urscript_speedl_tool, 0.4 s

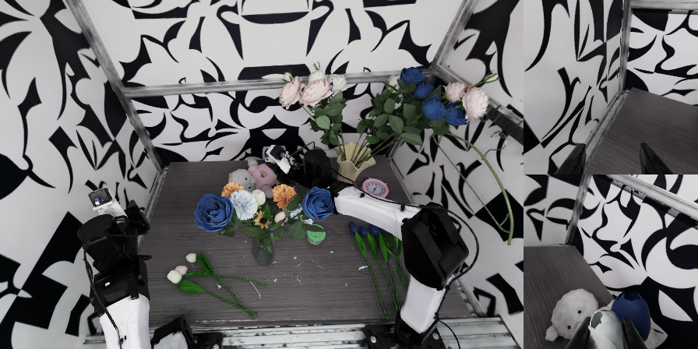R 12 539 545, -72 15 68, 58 -41 71, 21. L -381 499 340, -45 23 87, 89 0 46, 41. Camera 824, -2 74 67, 100 3 0

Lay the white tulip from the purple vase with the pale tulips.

speedl(in_tool([0.064, 0.028, -0.033, -0.03, 0.16, 0.11]), a=5) # right
rq_move(206) # right
speedl(in_tool([0.000, 0.000, 0.000, 0.00, 0.00, 0.00]), a=5) # left
rq_move(145) # left
